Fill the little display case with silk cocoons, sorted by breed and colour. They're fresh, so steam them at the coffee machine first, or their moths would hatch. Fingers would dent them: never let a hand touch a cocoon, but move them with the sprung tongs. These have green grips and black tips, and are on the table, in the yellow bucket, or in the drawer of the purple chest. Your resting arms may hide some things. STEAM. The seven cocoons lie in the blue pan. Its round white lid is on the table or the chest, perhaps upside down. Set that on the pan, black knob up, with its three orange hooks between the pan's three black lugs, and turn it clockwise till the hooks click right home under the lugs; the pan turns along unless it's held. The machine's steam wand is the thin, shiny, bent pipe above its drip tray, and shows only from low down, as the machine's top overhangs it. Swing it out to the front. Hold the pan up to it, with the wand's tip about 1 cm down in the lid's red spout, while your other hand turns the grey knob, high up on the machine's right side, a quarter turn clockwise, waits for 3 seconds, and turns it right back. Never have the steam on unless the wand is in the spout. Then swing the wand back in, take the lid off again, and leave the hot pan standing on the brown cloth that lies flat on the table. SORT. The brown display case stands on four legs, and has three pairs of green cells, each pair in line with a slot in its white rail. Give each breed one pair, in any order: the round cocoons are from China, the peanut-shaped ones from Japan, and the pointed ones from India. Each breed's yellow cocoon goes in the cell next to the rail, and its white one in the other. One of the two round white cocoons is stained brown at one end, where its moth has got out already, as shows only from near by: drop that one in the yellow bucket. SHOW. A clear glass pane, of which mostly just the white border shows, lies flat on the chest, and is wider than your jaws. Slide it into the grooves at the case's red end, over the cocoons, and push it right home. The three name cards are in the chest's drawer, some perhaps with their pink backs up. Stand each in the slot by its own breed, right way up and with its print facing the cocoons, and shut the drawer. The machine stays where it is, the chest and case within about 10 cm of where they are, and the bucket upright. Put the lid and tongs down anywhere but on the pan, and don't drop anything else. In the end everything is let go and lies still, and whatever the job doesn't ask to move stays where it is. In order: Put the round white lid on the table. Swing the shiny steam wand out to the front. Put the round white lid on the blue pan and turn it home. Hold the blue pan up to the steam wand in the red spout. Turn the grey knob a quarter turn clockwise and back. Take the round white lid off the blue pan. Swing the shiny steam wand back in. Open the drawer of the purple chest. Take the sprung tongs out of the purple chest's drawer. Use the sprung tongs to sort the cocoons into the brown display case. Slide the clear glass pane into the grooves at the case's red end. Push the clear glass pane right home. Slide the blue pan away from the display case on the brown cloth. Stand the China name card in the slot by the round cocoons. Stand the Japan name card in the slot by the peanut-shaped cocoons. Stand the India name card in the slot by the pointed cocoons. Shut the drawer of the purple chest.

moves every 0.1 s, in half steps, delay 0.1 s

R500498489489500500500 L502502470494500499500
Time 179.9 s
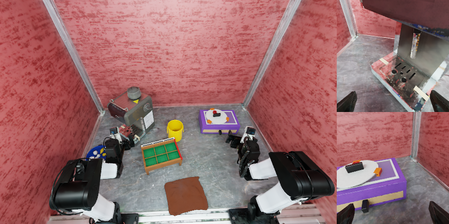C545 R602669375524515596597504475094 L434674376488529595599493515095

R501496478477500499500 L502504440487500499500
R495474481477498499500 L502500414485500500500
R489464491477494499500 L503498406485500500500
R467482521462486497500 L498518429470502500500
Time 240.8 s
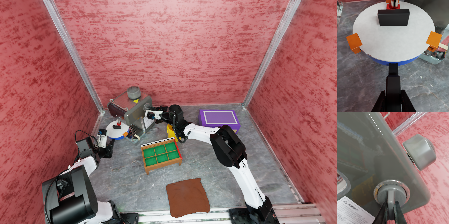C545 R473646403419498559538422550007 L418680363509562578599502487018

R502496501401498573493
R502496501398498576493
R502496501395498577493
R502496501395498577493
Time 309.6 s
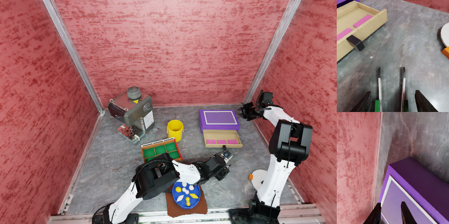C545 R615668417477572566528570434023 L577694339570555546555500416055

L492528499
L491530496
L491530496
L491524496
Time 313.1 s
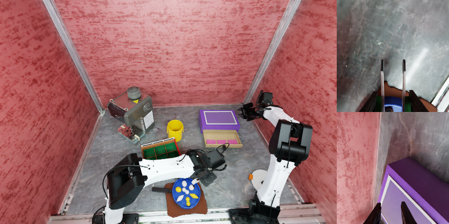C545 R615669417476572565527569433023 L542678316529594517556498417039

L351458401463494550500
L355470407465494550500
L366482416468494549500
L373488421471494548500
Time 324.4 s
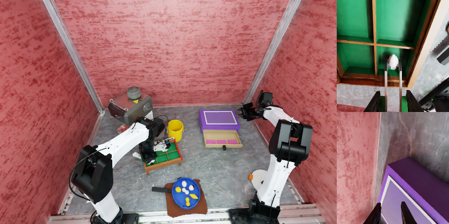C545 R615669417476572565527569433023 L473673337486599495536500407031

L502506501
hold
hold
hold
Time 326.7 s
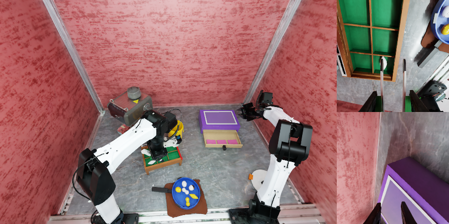C545 R615669417476572565527569433023 L493659332494600502535504407040

L645544440498484488500
L638554431498484490500
L620558423498488495500
L607558418497490497500
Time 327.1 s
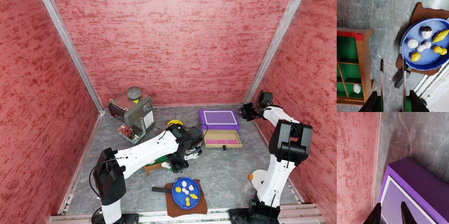C545 R615669417476572565527569433023 L514667319496600501536503407040

L579550432498494499500
L556542446497496501500
L533526473
L517516492497494501500
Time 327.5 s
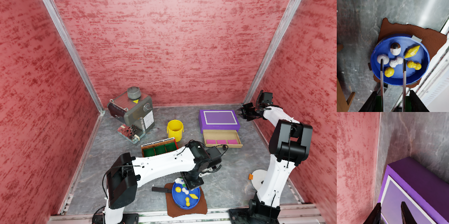C545 R615669417476572565527569433023 L524673308495600501533502406040

L510512502497494501500
L508510501
L508508501
L508508501
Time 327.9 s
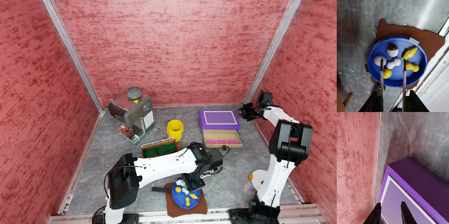C545 R615669417476572565527569433023 L524673308495600500535502406040

L507506503
L507502503
L506498502
L503496503
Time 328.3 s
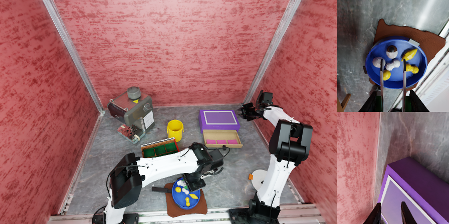C545 R615669417476572565527569433023 L525674308495600499536501407040

hold
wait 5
L501516503500498500500
L503530503499496502500
L501532503
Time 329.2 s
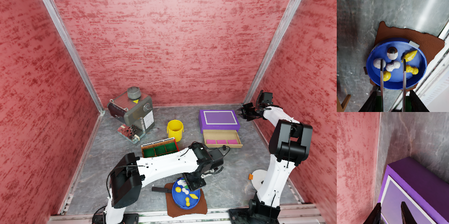C545 R615669417476572565527569433023 L526674309496600500537501407040

L496542500498496506500
L494542499498496506500
L494536498
L493534497
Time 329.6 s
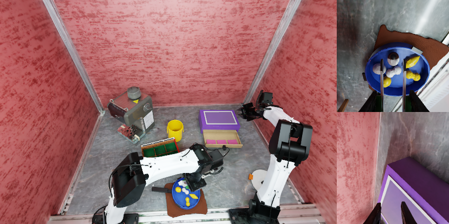C545 R615669417476572565527569433023 L526679309495600499538501408040

L491530496
L489532495
L491526496
L489526495498500506500
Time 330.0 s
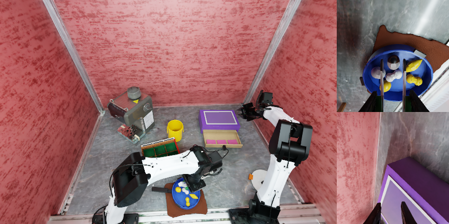C545 R615669417476572565527569433023 L526682309495600499538501408040

L487526494497500507500
L485526494497500507500
L483524493497500507500
L485518494498500506500
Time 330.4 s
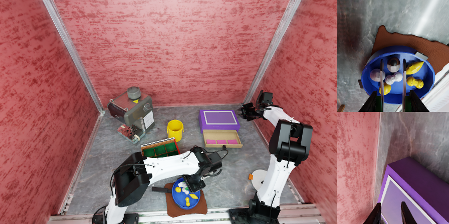C545 R615669417476572565527569433023 L526683309495600499538501408040

L487516494
L489514495
L487514494
L491510496
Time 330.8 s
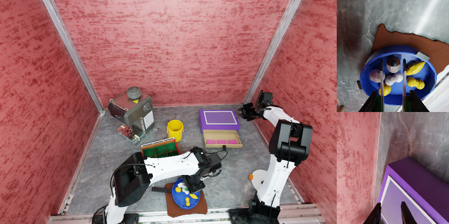C545 R615669417476572565527569433023 L525684309494600499538501408040

L494506498
hold
hold
L498502499499500502492
L498502499499500502492
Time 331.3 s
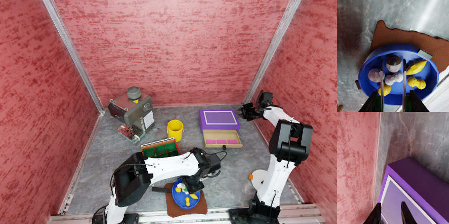C545 R615669417476572565527569433023 L524685308493600498538501408038

L498500499499500502495
hold
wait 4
L487472494498500506500
L476444490495500511500
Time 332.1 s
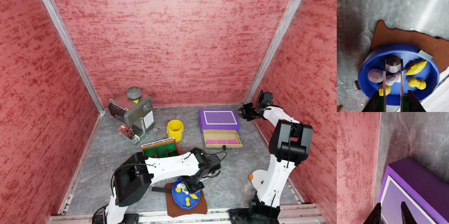C545 R615669417476572565527569433023 L524685308492600498538501408034

L491418496498500504500
L507404503502500494500
L514420532509488489500
L512438559515474485500
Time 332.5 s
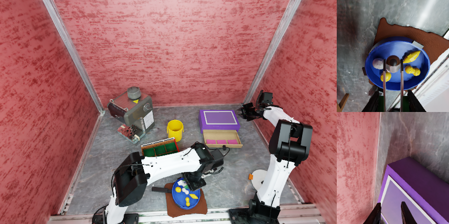C545 R615669417476572565527569433023 L526674309493600498539501408034

L514452610525456478500
L520454650534442471500
L519450678543434466500
L517448688545434465500
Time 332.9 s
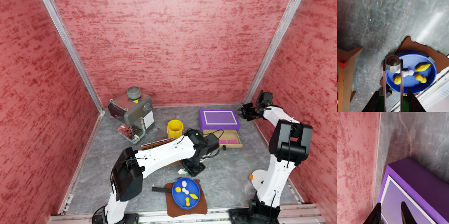C545 R615669417476572565527569433023 L526668328503600508562505422034

L503448686545434467500
L493444684545434467500
L477438680545436467500
L467432679547436468500
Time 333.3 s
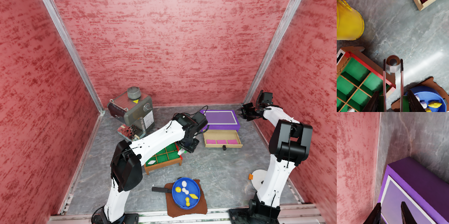C545 R615669417476572565527569433023 L522662355509596527586506449034

L456436664544440473500
L450440653541444476500
L458450617534458482500
L468458591528468486500
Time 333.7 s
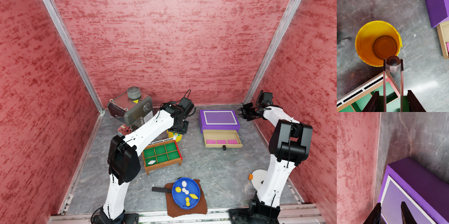C545 R615669417476572565527569433023 L512657376507590542597503477034

L488464558524482491500
L505468539518492493500
L512470529518496494500
L512470527518496494500
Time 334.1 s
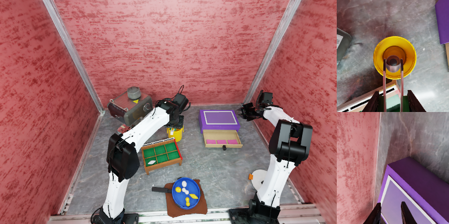C545 R615669417476572565527569433023 L509656380506589545599502483034

L509472524515496496500
L509472524515498496500
L509474519515498496500
L507482514511500496500
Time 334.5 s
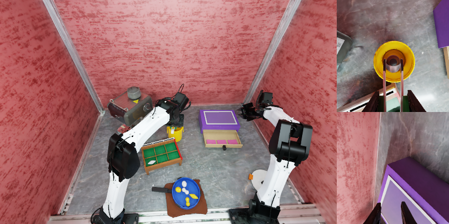C545 R615669417476572565527569433023 L510654383507587549599501485034

L504490506507500499500
L503494499
L502496496
L498498495
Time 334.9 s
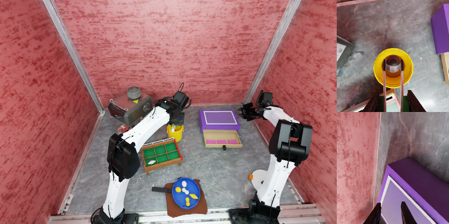C545 R615669417476572565527569433023 L510653385507585552599501486034

L498498495
L498500495
L498498495
L497496497
L499494497
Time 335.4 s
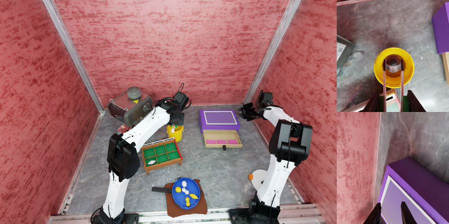C545 R615669417476572565527569433023 L510654384506586551599501486034

L499492497
L499492497
L505514504503500497500
L511532509507500494500
L514536513507500494500
L513534514505500493500
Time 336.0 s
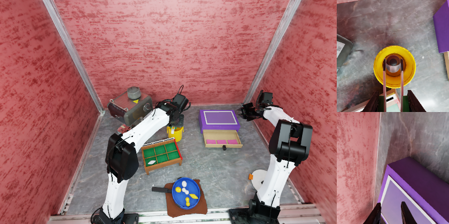C545 R615669417476572565527569433023 L510659383506586551599501486034

L514522513507500494500
L511522509
L508518506502500496500
L508510506
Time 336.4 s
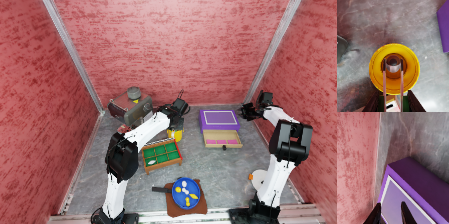C545 R615669417476572565527569433023 L510664384507585552599501486034

L507506503502500496500
L504514500
L502516496498500499500
L503514497
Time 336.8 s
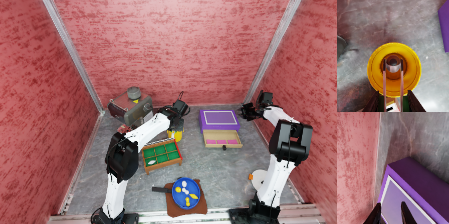C545 R615669417476572565527569433023 L510666384506586551599501486034

L504506500
L506502501
L506498502
L506496502
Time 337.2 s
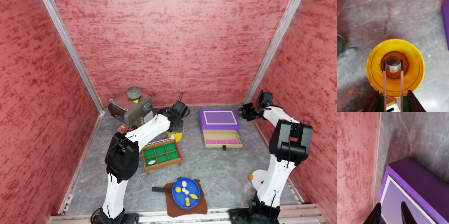C545 R615669417476572565527569433023 L510667384506586551599502486034

L506496501
L506496501
L504498500
hold
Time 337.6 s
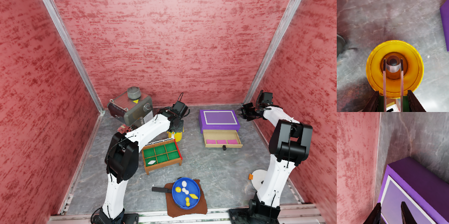C545 R615669417476572565527569433023 L510667384507585552599501486034

hold
hold
hold
L503500499497500501505
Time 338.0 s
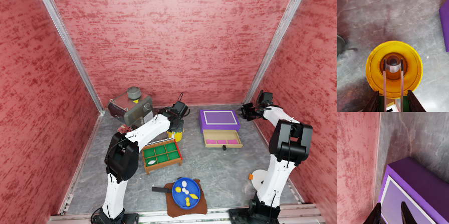C545 R615669417476572565527569433023 L510667384507585552599501486034

L501500498497500501505
hold
hold
L493476491494500504500
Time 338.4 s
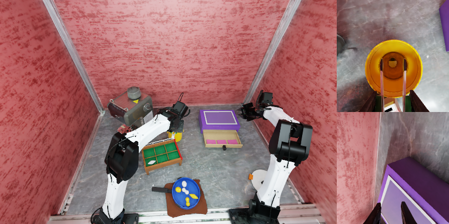C545 R615669417476572565527569433023 L510667384507586551599501486040

L486452483490500509500
L493428486493504506500
L499426491496506505500
L515474465490526518500
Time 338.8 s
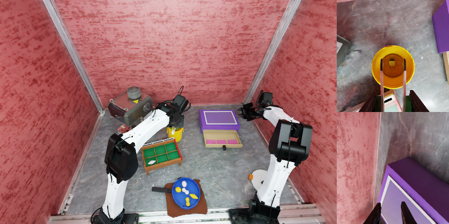C545 R615669417476572565527569433023 L511652384509584553599499486040

L532518442486546529500
L552568400477574544500
L563584373473594552500
L559590353473604554500
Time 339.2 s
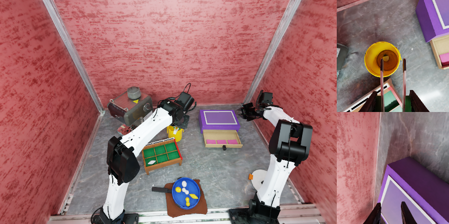C545 R615669417476572565527569433023 L519652372512588546590510458040

L550580347473606552500
L533568347478606547500
L523552349479606543500
L509546347480608541500
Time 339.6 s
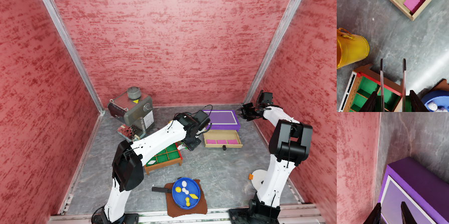C545 R615669417476572565527569433023 L529664348510595528552519417040

L503544347479608539500
L486544346477608538500
L476544348477608538500
L468540362477596534500
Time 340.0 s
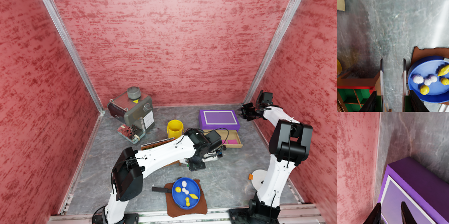C545 R615669417476572565527569433023 L531669324505599515498515401040

L462536375478588532500
L462530405482564527500
L464524428486546522500
L468516458491526516500
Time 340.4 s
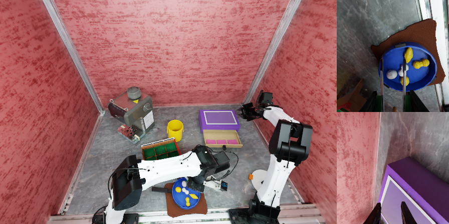C545 R615669417476572565527569433023 L530674307498600507460506409040

L470510478493514512500
L474506489493508510500
L475506492493506510500
L475506492493504510500
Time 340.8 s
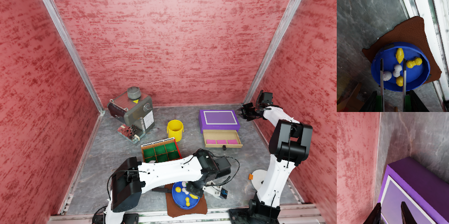C545 R615669417476572565527569433023 L529674305497600507455505411040

L475506492493502510500
L479506493494502508500
L485504496497500507500
L489502500
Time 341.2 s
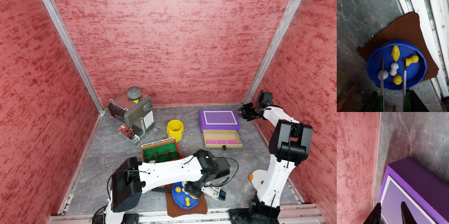C545 R615669417476572565527569433023 L527675304494600505454501411040

L495500502
hold
hold
hold
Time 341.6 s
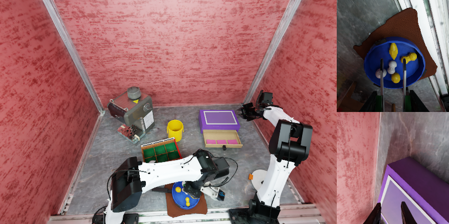C545 R615669417476572565527569433023 L526675304493600504454501411040

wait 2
L503512497504494511500
L503522493508488521500
L504522495509488519500
L505524498508492517500
L504530502507496509500
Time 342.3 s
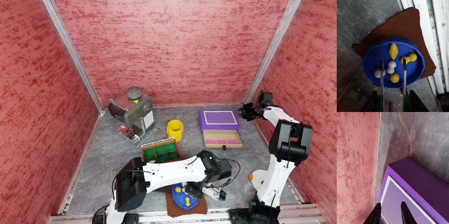C545 R615669417476572565527569433023 L526676303487599505458499409040

L509532504507498505500
L513536506506498502500
L511542505
L507544503
